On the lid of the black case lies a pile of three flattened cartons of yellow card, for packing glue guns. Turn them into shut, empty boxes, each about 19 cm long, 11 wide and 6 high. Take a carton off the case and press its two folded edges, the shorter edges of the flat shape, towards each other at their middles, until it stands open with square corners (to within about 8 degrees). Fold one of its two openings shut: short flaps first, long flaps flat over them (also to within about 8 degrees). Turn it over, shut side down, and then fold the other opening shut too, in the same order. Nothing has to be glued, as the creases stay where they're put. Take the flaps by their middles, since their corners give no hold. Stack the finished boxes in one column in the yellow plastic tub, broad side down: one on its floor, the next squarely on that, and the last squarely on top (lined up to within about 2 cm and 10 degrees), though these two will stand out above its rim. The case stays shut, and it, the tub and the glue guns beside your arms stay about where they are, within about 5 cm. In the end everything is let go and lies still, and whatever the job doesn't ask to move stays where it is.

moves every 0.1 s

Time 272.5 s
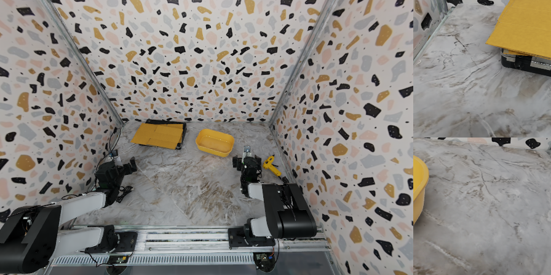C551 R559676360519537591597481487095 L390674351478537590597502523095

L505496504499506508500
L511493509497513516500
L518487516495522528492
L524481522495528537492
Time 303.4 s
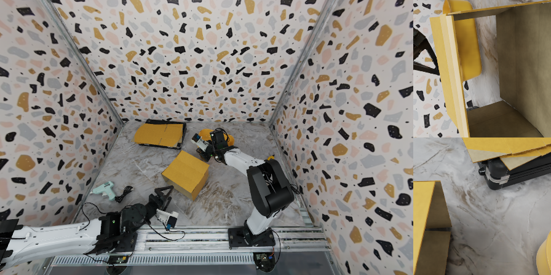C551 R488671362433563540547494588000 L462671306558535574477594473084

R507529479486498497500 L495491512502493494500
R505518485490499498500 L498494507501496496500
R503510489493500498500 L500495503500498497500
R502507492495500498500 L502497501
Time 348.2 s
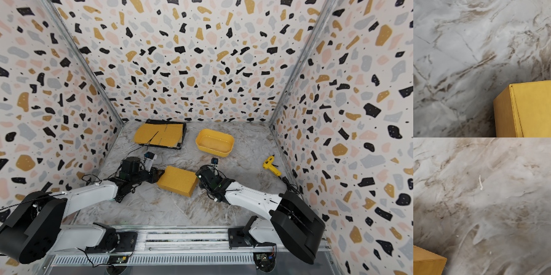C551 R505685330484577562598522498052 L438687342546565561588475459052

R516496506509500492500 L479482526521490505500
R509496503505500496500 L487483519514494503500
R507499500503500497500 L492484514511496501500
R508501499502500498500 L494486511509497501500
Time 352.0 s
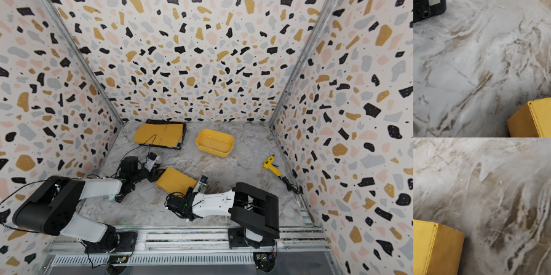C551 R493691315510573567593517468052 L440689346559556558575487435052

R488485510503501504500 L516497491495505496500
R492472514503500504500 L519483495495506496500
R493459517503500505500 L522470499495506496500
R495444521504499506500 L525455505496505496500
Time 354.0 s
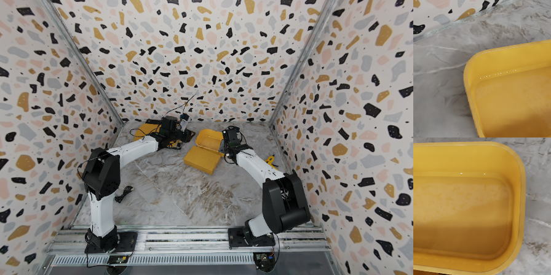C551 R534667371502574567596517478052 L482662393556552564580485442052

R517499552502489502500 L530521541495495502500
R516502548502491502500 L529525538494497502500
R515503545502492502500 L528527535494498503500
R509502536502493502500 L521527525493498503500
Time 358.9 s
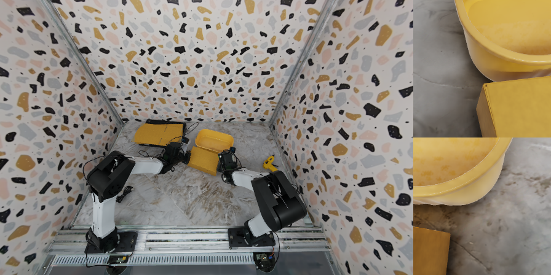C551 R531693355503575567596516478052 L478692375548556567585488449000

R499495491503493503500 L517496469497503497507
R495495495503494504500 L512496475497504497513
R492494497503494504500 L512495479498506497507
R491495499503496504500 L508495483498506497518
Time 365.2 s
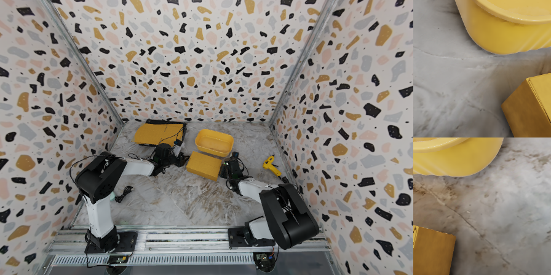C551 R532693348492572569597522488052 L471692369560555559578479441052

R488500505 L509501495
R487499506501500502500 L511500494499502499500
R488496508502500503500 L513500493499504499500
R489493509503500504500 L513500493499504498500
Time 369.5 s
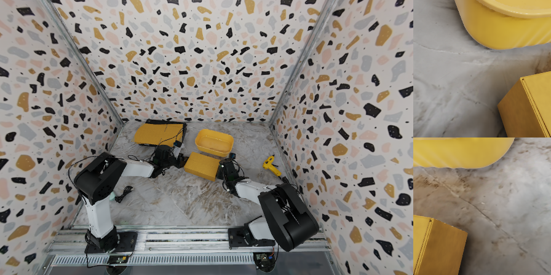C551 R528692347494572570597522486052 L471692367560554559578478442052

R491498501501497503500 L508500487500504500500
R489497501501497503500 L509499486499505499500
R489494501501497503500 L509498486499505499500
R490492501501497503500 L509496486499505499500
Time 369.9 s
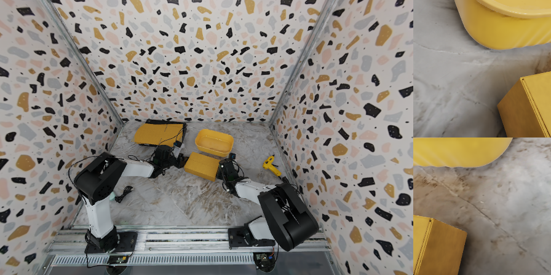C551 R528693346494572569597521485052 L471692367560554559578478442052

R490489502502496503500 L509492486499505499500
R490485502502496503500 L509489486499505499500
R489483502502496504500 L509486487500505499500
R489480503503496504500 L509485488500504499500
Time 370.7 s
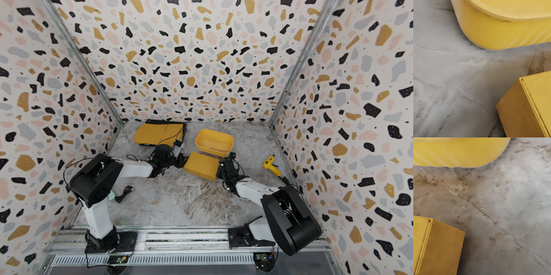C551 R528691346495573568597520485052 L471690366559555558578478442052

R489488504504496504500 L509493491501504498500
R488487504504496504500 L509492491501504498500
R488487504504496504500 L509493491501504498500
R488487504504496504500 L509492491501504498500
R488487504504496504500 L509492491501504498500
R489487504504496504500 L509492491501504498500
R489488504504496504500 L509493491501504498500
R488487504504496504500 L509493491501504498500
R488487504504496504500 L509492491501504498500
R489485504504496504500 L509490491501504498500
R489484504504496504500 L509488491501504498500
R489480504504496504500 L509485492501504498500
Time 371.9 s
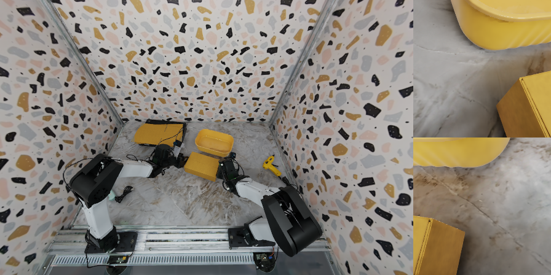C551 R528690346496574568597520485052 L471690366559555558578478442052

R489478504504496504500 L509483492501504498500
R489477504504496504500 L509481492501504498500
R489477504504496504500 L509480492501504499500
R489478504504496504500 L509482492500504499500
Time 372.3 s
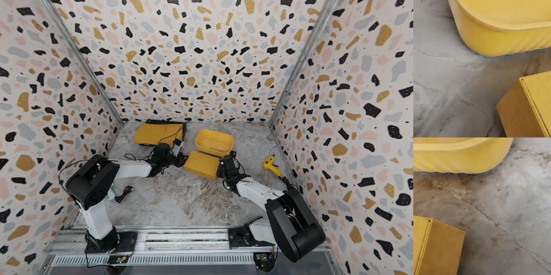C551 R528687346496573568597520484052 L471687366559555559578478442052

R489480504504496504500 L509483492500504499500
R489483503504496504500 L509487492500504499500
R489486503504496504500 L509490492501504499500
R489487504504496504500 L509491492501504498500
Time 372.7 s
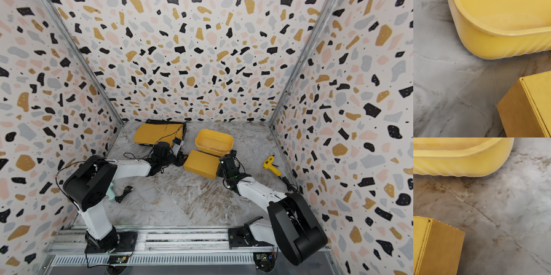C551 R528686346496573568597520484052 L471685366559555559578478442052

R489487504504496504500 L509491492501504498500
R489487504504496504500 L509491492501504498500
R489487504504496504500 L509491492501504498500
R489488504504496504500 L509491492501504498500
R489488504504496504500 L509491492501504498500
R489488504504496504500 L509491492501504498500
R489487504504496504500 L509491492501504498500
R489487504504496504500 L509491492501504498500
R489487504504496504500 L509491493501504498500
R489488504504496504500 L509491492501504498500
R490490506504496504500 L510493495501504498500
R492492508504496504500 L510495497501504499500
R493495511504496504500 L511498501501504499500
R495498514504496504500 L512501504501504499500
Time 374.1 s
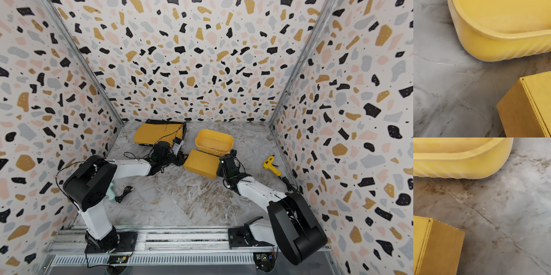C551 R529686347496573568597520484052 L472684367559555559578478442052

R496502516503496503500 L512506507501503499500
R496504516503495503500 L511512507500503499500
R495502515503495503500 L509511506500503499500
R494500514504495503500 L509508506501503499500
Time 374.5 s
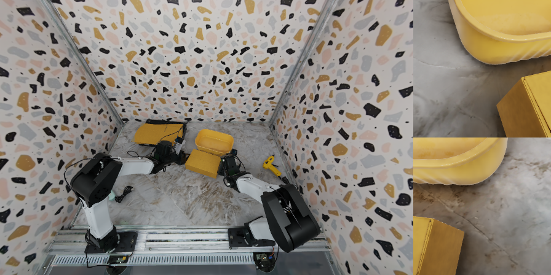C551 R530689350497574567596520483052 L473688369559557558578478442052

R493496511504495503500 L508503504502503498500
R492494509504495503500 L507500503502503498500
R491493507503495503500 L506498501502503498500
R491494506503495503500 L506498501503503498500
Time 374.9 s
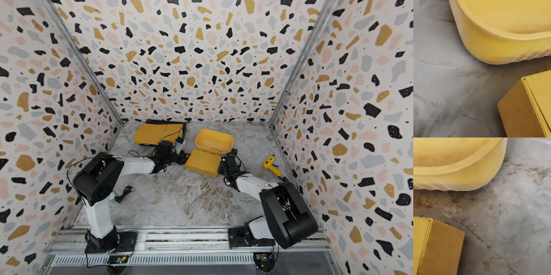C551 R531689351497573568596520483052 L473688370559557558579478442052

R491494505503495503500 L506498501503503498500
R491495504502495503500 L506498501503503498500
R491495504502495503500 L506498501502503498500
R491495505502495503500 L506498501502503498500
R491495504502495503500 L506498501502503498500
R491495504502495503500 L506498501502503498500
R491495504502495503500 L506498501502503498500
R491495504502495503500 L507498501502503498500
R491495504502495503500 L507498501502503498500
R491495504502495503500 L506498501502503498500
R491495504502495503500 L506498501502503498500
R490494504502494504500 L507497500502503497500
R489492505503494504500 L508496499502503497500
R489487505503494504500 L509491499502504497500
R488482506503494504500 L510486499502504497500
R488471507503494504500 L511475500502504497500
R489462506503494504500 L511465500502504497500
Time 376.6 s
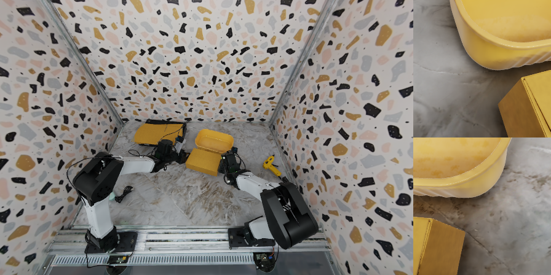C551 R531686352498573568597519482052 L474686371559556558579478442052

R489455507503494505500 L511457500501504497500
R489452507503493505500 L510452499501504498500
R491457509502493505500 L512456501500505498500
R493463510500492504500 L514462502499505499500
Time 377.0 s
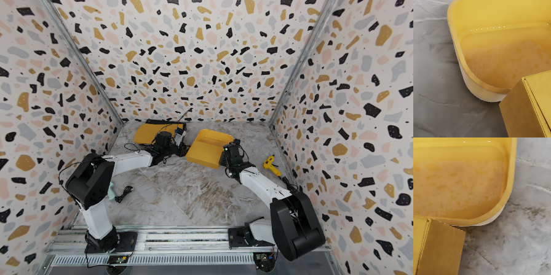C551 R532672356499570571596520481052 L475673376559553561579479442052

R495474514499492504500 L518474506498505499500
R497483517498491504500 L520482510497505500500
R499495521497490504500 L523494515497506500500
R499507522495490504500 L525508519495506501500
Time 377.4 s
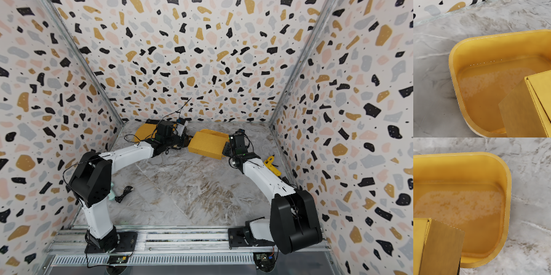C551 R537664365499568573596522481052 L479662384560551562578479441052

R499512522494489503500 L525517519495506501500
R499510523495489503500 L526519518494506501500
R499507524496489503500 L526515519496506501500
R499505525497490503500 L526512520496506501500
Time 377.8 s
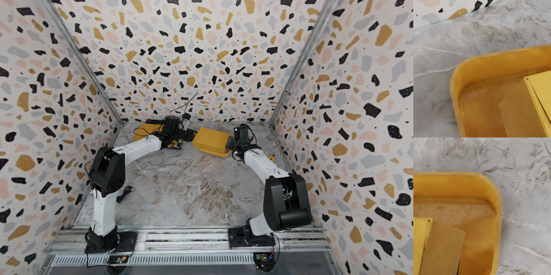C551 R542665375499570572596521480052 L485663394560552561578479442052

R499507525497490504500 L526513520496506501500
R499509524497490504500 L525515519496505501500
R498513523496489504500 L524520518495505501500
R497516523496489503500 L524524518495505501500
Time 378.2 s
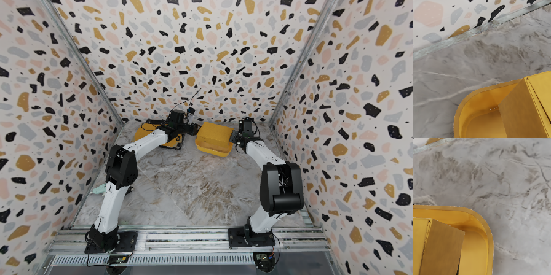C551 R547665386499569572596522480052 L490663405560551562578479441052

R494518517496490503500 L521527513495505501500
R490521511496490503500 L517530507495505502500
R485519502495490503500 L512527498494505502500
R483514498496490503500 L510521494495505501500
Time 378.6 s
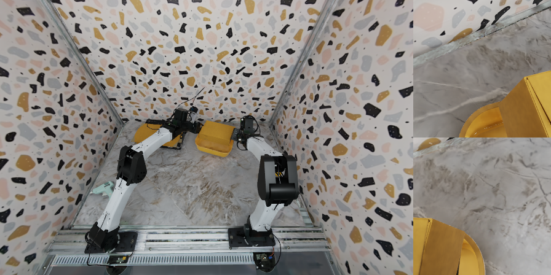C551 R550668391499570572596521481052 L493667410559552561578479442052

R482510495497490503500 L508517492496505501500
R483508495497491504500 L509514492497505500500
R482509494497491504500 L509513492497505500500
R482509494497491504500 L509513492497505500500
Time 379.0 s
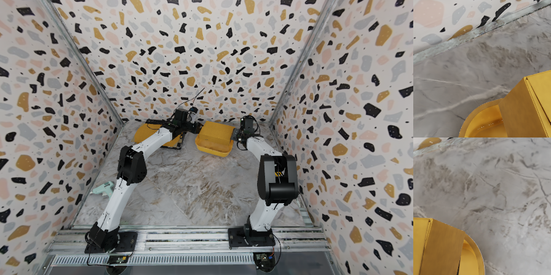C551 R550668392499570572596521481052 L493667410559553561578479442052

R483509494497491504500 L509513492497505500500
R483509494497492504500 L509512493498505500500
R483508494497492504500 L509512493498505500500
R483509494497492505500 L509511493498505500500
R483509494497492505500 L509511493498505500500
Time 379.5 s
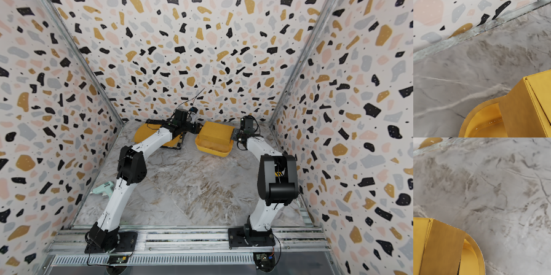C551 R550668392498570571596521482052 L492668410559554560578479442052

R484509494497493504500 L509511493498505500500
R484509494497493504500 L510511493498505500500
R484509494497493504500 L510511493498505499500
R484509494497493504500 L510511493498504499500
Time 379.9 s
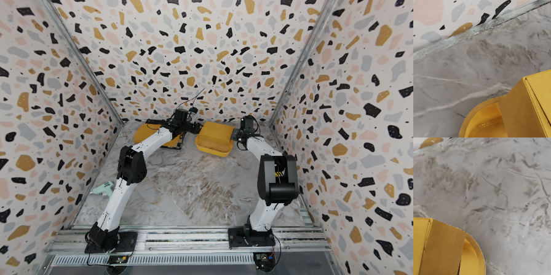C551 R550668392498570571596521483052 L492668410559554560578479441052

R484508494497493504500 L510511493498504499500
R484508494497493504500 L510511493498504499500
R482510493497492504500 L508512493498504499500
R480511493497492504500 L506513493498504499500
R478513491497491504500 L504515493498504499500
R475515490497490504500 L502516493498504499500
R473517488496490504500 L500512494499504499500
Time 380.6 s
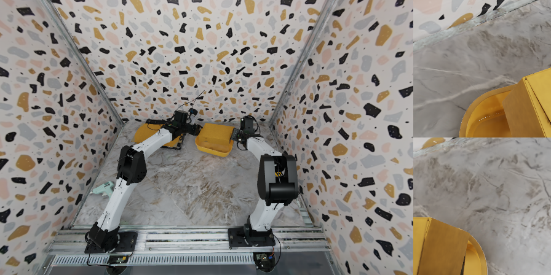C551 R549668392497569572596521484052 L491672409559556558578478442052

R472518486496489504500 L499507494500503499500
R472521486496489503500 L500503495502503498500
R474525485495490503500 L501500496504503497500
R476530485495491503500 L504498498505503497500
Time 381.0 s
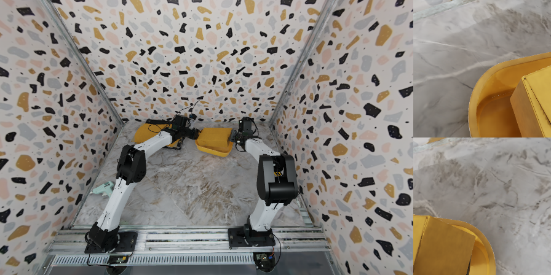C551 R547670391495569573597521487052 L489682407558561555579477443052

R479535486495491503500 L506495500507503496500
R482541486494492503500 L508493502508503495500
R482547486493492503500 L509498502508504495500
R483548485492492503500 L509500502508504495500
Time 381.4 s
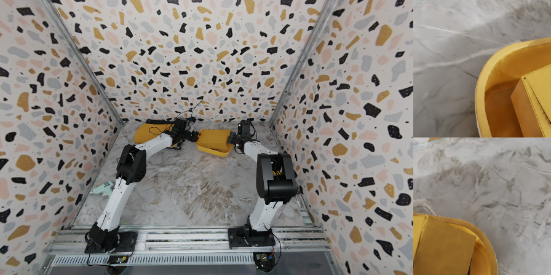C551 R546675392494567574597522488052 L488686407558560555579477443052

R483547484492492503500 L510501502508504495500
R483542484493492503500 L511504501507504496500
R483537486494493503500 L511508500505504497500
R483533487494493503500 L510510499504504497500
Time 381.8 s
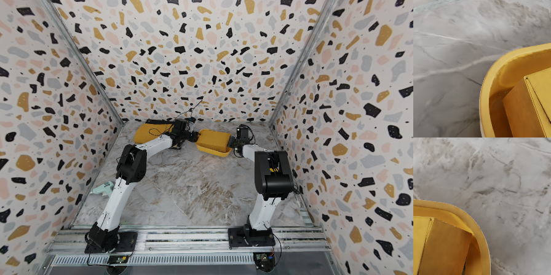C551 R546683391494569573597521488052 L488686408559557558578478442052

R483530487494493504500 L510515497503504497500
R483524487495493504500 L509515495502504498500
R483520486495493504500 L509514494501504499500
R483520486494493503500 L509512494501504499500
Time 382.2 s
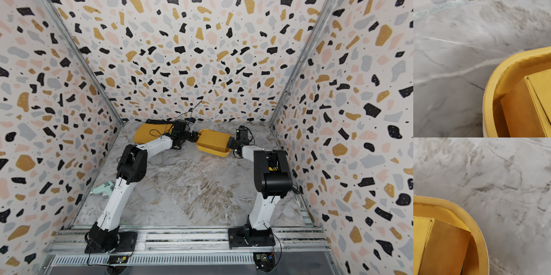C551 R546685391494568573597522488052 L489687409559555559578478442052

R484520486494493503500 L509512493500504499500
R484519486494493503500 L509513493500504499500
R484519486494493503500 L509512493500504499500
R484519486494493503500 L509512493500504499500
R483519486494493503500 L509512493500504499500
R483519486494493503500 L509513493500504499500
R483519486494493503500 L509512493500504499500
R484519486494493503500 L509513493500504499500
R484519486494493503500 L509513493500504499500
R484519486494493503500 L509513493500504499500
R500500500500500500500 L500500500500500500500
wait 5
R497502497499498500500
R495503495498497501500 L502501499
R492505493497496501500 L503501499
R490507490496494501500 L503502498500501500500
R489512489496494501500 L504503498
R489516488496494502500 L505503498500502500500
R488518488496494502500 L506504498
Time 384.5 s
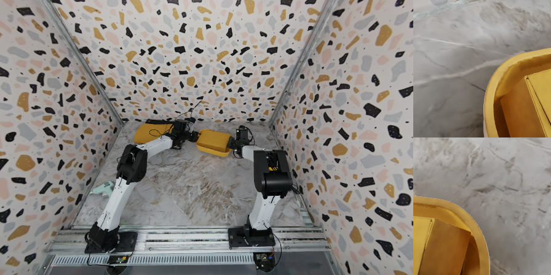C551 R546685391494568573597521488052 L489687409559555559578478442052

R488521487496494502500 L506504497
R488521487495494502500 L506505497
R488520487495494502500 L506505497
R488520487494494502500 L506505497
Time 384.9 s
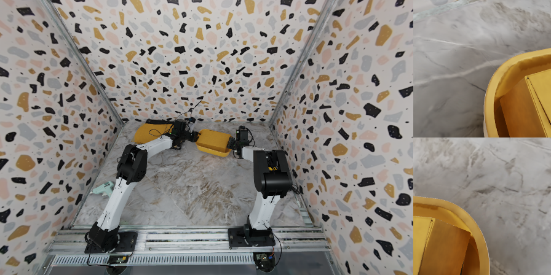C551 R546685391494567574597522489052 L488687409559555559578478442052

R488519487494494502500 L506505497
R488519487494494502500 L506505497
R488519486494494502500 L506505497
R488519486494494502500 L506505497
R488519486494494502500 L506505497
R488519487494494502500 L506505497
R488519486494494502500 L506504497
R488519486494494502500 L506504497
R488519486494494502500 L506505497
R488519486494494502500 L506505497
R500500500500500500500 L500500500500500500500
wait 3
R502501498 L499500501
R504501497 L497500501
R508501496 L494500502
R512501494 L490500504
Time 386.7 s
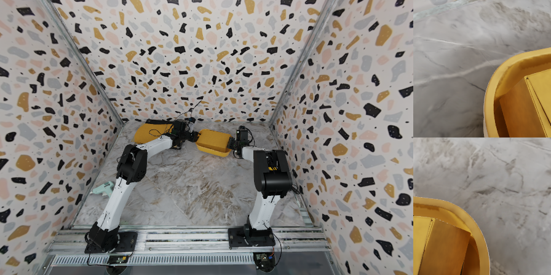C551 R546685391493566575597522489052 L489687409560555559578478442052

R513501493 L489500504
R513502493 L487501506
R511503492 L486501507
R510503491 L485501508501497502500
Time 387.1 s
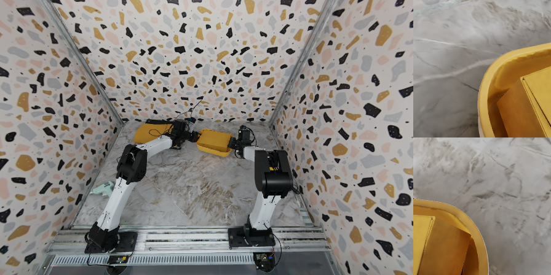C551 R547684392491565575597523491052 L489686408562554557576476440052

R510501490 L484498507501497502500
R510498489498502499500 L483495507501497502500
R509491487498502499500 L482488505501497502500
R509484485498502499500 L481481504501497502500
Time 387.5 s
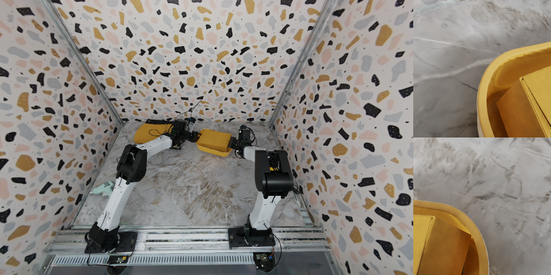C551 R547683392491565576597524491052 L489687408562555556576475440052

R509481484497502499500 L480477503501496502500
R509484483496502499500 L479471503502496502500
R509495483494502498500 L480471505503496502500
R510503484493502498500 L481474508504495502500
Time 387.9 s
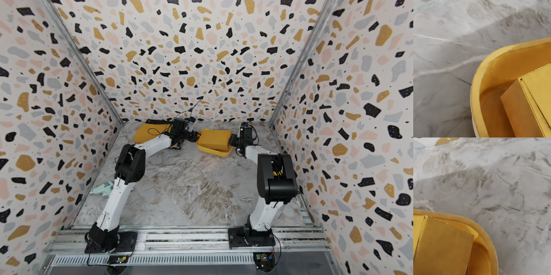C551 R547676391490562578597524493052 L489684406563556554575474439052

R510508485493503498500 L481479509504495502500
R510508486493503498500 L481482509504495502500
R510508486493503498500 L481482510504495502500
R511508486493503498500 L481482510504495502500
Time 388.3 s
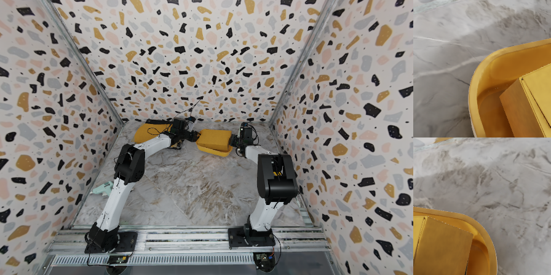C551 R547676391490563577597524493052 L489683406563556554575475439052

R510507487494503498500 L482483510504495502500
R510506489495503498500 L483488510503495501500
R511506492496503498500 L483497510502495502500
R511507494497503498500 L487506508500495502500
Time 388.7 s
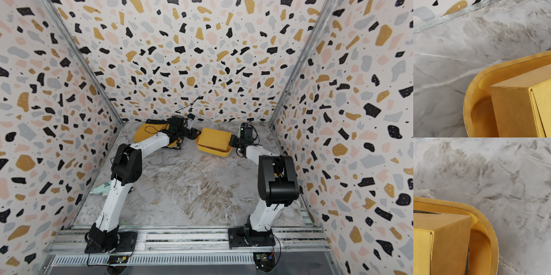C551 R546676389489565575597524493052 L489677406564553556575476438052

R510507496498503498500 L488510508499495502500
R509506497499503498500 L489509509500495502500
R508505498499503498500 L491508507500496502500
R506503499 L495507504
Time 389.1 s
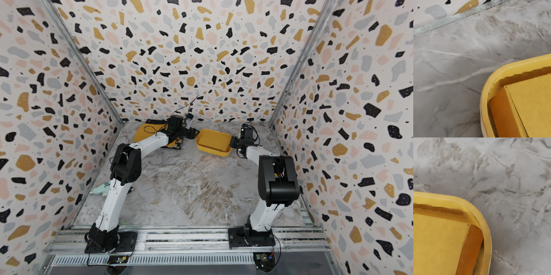C551 R548678388490566574597523492052 L486678407561554558577478440052

R504501500 L499507502
R502501500 L501506500
L501506500
L502506500
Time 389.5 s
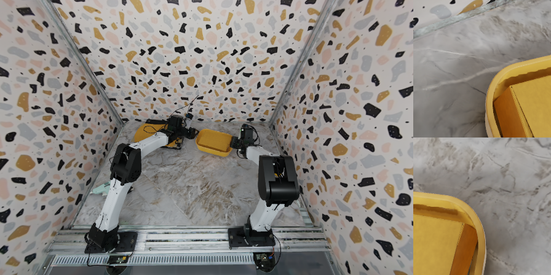C551 R548678387492567574597522491052 L485678408560555559578478441052

L502506499
L502506499
L502506499
L501506499
L501506499
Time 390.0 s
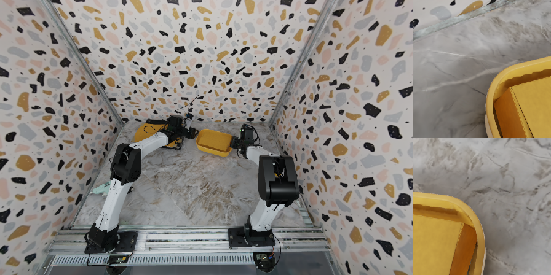C551 R548678387492567574597522490052 L485678408560554559578478441052

L501506499
L501504499
L501502499
hold
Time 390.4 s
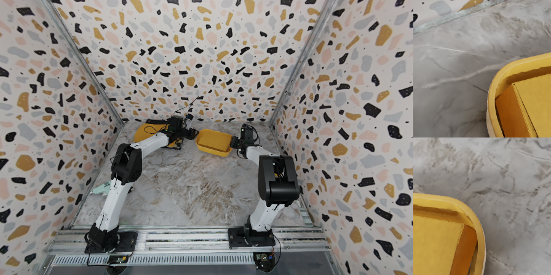C551 R548678388492566574597522491052 L485679408560555559578478441052

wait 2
R504498493498501501500 L493497496502502504500
R508497485496502501500 L485494493504504509500
R516494469492503502493 L469487487509507518500
R521492455489505503493 L454471484515510525500
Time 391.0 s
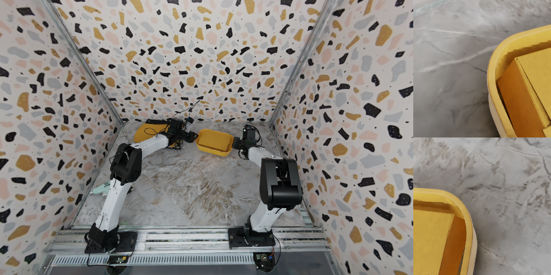C551 R552676383494568573597522487048 L482684404557560556576486436052

R516495444486505503490 L441460481518511531500
R506501439483504504494 L436456483520512533500
R488510436481504505491 L435456483522513535500
R476515433479505505494 L435461479522515538500
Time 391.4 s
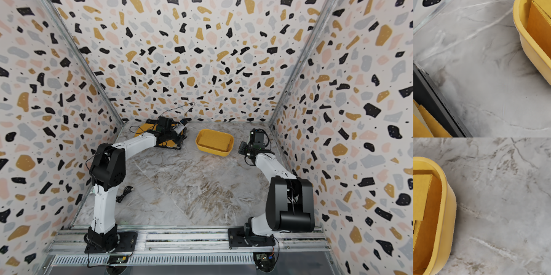C551 R555671367497574567595522480037 L464676398544567560567520428052

R466519431478507505490 L432468476522516540500
R463518431477508505493 L430472475522516541500
R465517431477510505490 L429476476522516542500
R468518431477512504494 L429477478523516542500
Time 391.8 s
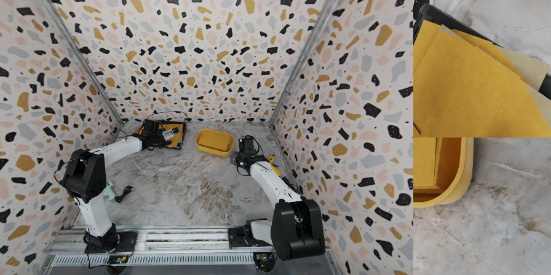C551 R542673349494584555594523475025 L444674388527571565540553425052

R471518431477513503491 L433476481524516540500
R474517432478513502494 L436475484525516539500
R479516437479513501492 L448473490522514532500
R482514441480513500495 L460472495520512526500
